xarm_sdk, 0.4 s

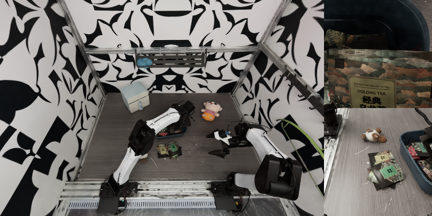R 183 -189 185, 7 91 -40, 100 -8 0, 86. L 364 -51 86, 25 -9 -96, 12 -98 13, 80. Camera -124 71 883, 63 -1 -78, -1 -100 0
right.set_servo_cartesian([183.5, -188.5, 184.6, -179.7, -66.4, 85.1])
right.set_gripper_position(836)
left.set_servo_cartesian([363.7, -51.2, 86.5, 172.3, -13.8, 9.1])
left.set_gripper_position(777)

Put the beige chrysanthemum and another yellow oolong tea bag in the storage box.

right.set_servo_cartesian([183.3, -188.5, 184.7, -179.3, -66.3, 84.7])
right.set_gripper_position(850)
left.set_servo_cartesian([368.2, -47.4, 90.6, 172.3, -14.9, 10.0])
left.set_gripper_position(767)
